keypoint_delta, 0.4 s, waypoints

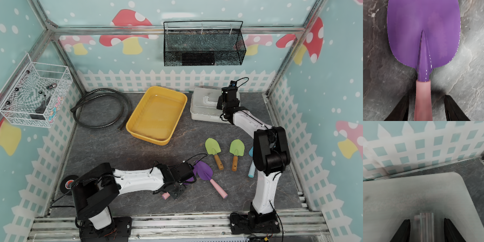R 262 798 691, 18 56 81, 97 2 -23, 42. L -3 919 269, 15 98 15, 70 1 -72, 44. Camera 940, 2 82 57, 100 -3 0

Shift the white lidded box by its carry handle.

R500503499506505495498503497 L500500500493500507507500493
